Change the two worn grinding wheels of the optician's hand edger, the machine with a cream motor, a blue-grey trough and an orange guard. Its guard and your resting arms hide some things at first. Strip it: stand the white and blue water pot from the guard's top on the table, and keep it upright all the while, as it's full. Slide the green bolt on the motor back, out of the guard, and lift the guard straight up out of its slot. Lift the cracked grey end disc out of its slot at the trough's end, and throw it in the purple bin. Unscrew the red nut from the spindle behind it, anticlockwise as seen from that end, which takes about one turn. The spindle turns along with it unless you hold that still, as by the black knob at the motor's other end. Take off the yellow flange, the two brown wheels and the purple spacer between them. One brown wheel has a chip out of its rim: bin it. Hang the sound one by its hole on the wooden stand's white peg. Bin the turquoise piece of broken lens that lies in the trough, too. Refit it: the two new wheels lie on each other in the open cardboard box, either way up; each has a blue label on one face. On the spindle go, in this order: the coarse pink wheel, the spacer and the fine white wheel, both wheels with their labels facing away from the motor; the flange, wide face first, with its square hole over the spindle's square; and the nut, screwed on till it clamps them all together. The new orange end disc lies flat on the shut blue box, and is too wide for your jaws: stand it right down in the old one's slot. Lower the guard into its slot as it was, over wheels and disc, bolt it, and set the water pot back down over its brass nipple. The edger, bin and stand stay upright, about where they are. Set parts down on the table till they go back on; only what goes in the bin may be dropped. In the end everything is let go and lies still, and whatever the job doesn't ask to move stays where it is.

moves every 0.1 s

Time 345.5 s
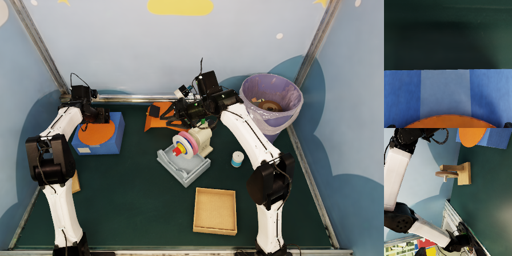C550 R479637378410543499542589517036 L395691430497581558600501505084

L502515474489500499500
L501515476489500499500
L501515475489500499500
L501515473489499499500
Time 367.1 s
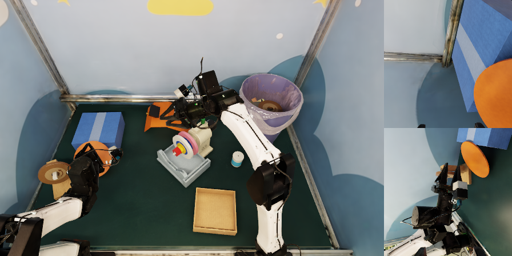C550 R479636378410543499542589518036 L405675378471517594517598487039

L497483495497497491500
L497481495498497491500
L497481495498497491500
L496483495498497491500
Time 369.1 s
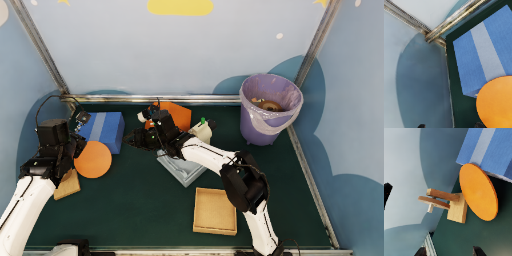C550 R442663376407533517537584539036 L397648375468546583575566493039

R464534512511508508500 L495503495492493484500
R466537514512508509500 L494503495492493483500
R469538514511508509500 L494502495492494483500
R472540515511507509500 L494501495492493482500
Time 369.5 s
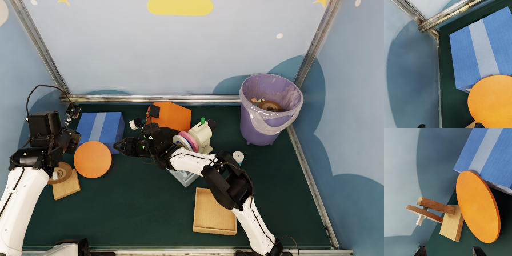C550 R431674378406526523534582546036 L395645374470554578585552496039

R475539516511507509500 L495501495491493480500
R481527515510506508500 L497503495492494483500
R485515513509505507500 L496503494491494482500
R488506510507504507500 L497502493491493480500
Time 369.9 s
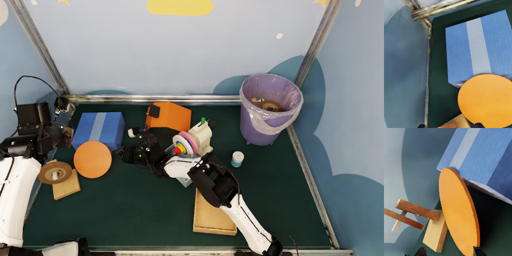C550 R425688381406521527532581549036 L392642373475564573594535502039

R488505509507503506500 L494498494490492477500
R488514507505502504500 L495498493490491476500
R491519505503502502500 L499504492491494482500
R493522504502502501500 L502507491491495482500
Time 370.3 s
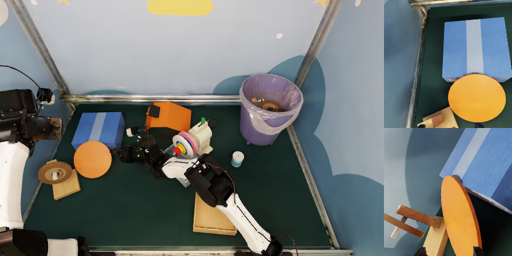C550 R423690382405517528530580551036 L389638373482571568598516509038

R494520503502502501500 L502507492491496483500
R493517503503502502500 L498503495492495483500
R494513503503502502500 L500505496493497488500
R495514503502502501500 L503508495494499492500
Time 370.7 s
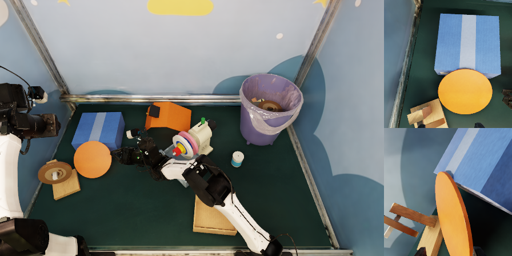C550 R422693382405517528529580552036 L388637372488576564599503514038

R495514503502503501500 L504509496495501496500
R495513503502503501500 L502507498497501498500
R496516502502503501500 L500506499
R496518502 L500505500
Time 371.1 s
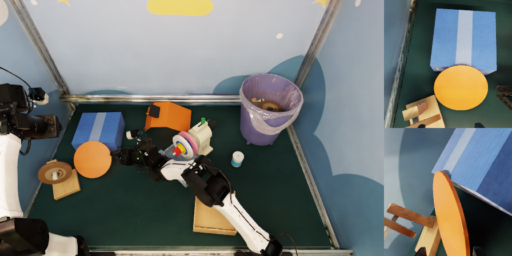C550 R421694383406516528529580552036 L389638371491577563599501514038

R496516502 L499505500
R497514502 L499505500
R497510502 L499504500
R497507502 L500503500
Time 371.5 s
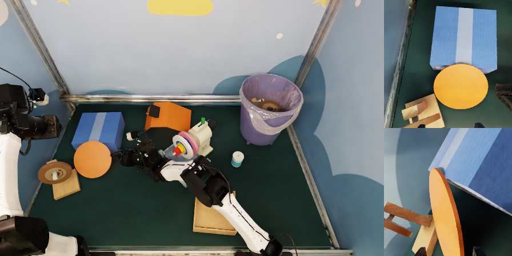C550 R421696383406517529530580552036 L389639371491578562599500514038

R497508502
R497508502
R498508501
R499507500
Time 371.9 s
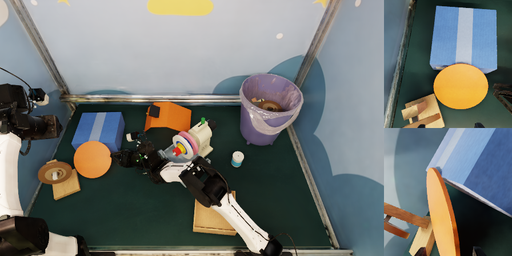C550 R420698383406516530530580552036 L389639371491578562599500514038

R500502501
hold
hold
hold
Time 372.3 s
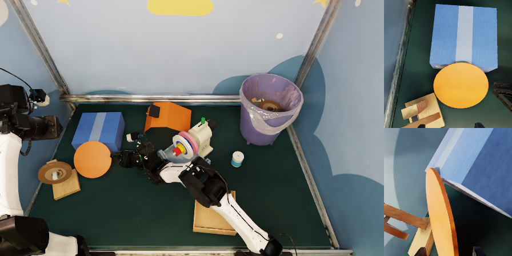C550 R420698383406515531530580552036 L389639371491579561599500514038

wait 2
R496501501500499499506
R491502502499498499506
R488504503
R487510501498498498500
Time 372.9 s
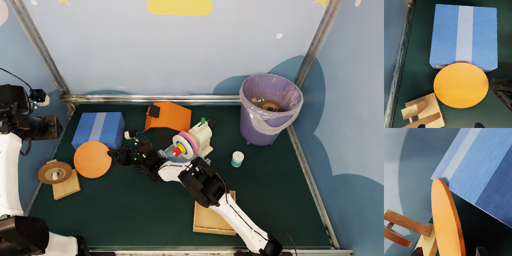C550 R417695385406512531528579555042 L389640371491579561599500514038

R487516500497499496500
R487517499496499496500
R486516499496499496500
R486514499496499496500
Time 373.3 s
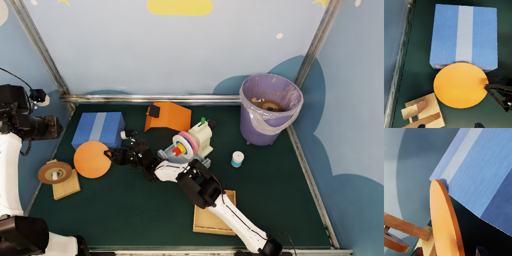C550 R413697386405512530527579555042 L389639371491579561599500514038

R488514500496499496500
R490514500496500496500
R491515501496500496500
R491515501496500496500
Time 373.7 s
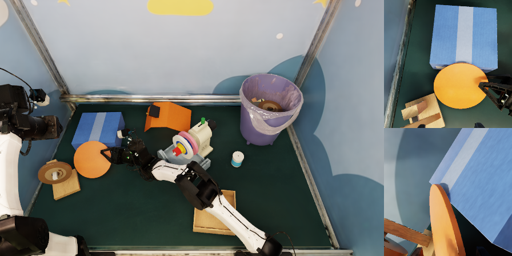C550 R409697387405511530527579555042 L389639371491579561599500514038

R494514499496500496500
R497514498496500496500
R499513497496500496500
R500511498497500497500
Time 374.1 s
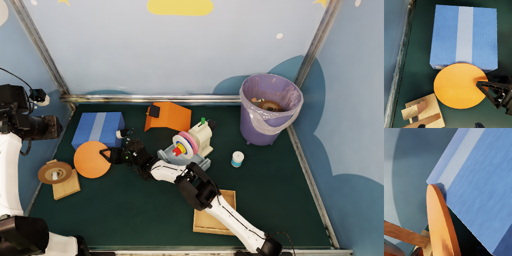C550 R408698387405513529528579555042 L389639371491579561599500514038

R500510498497500497500
R500510498497500497500
R500506495497500498481
R500500493498500498481
